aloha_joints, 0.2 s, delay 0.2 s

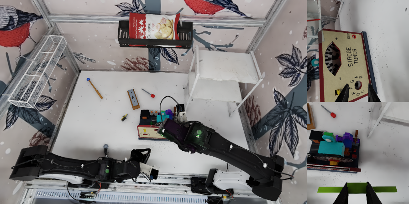R joints 64 72 74 -73 38 51, 205 -127 243, 65 -4 -76, 7 -99 11, 25. L joints -87 63 24 3 -37 52, 118 15 124, 64 -59 -48, -50 15 -85, 26. Camera -108 -19 932, 54 2 -84, 4 -100 0
[-1.523, 1.105, 0.422, 0.048, -0.654, 0.902, 0.28, 1.117, 1.251, 1.293, -1.266, 0.666, 0.885, 0.27]

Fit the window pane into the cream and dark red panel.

[-1.523, 1.105, 0.421, 0.048, -0.654, 0.902, 0.27, 1.224, 1.374, 1.356, -1.087, 0.901, 1.000, 0.00]
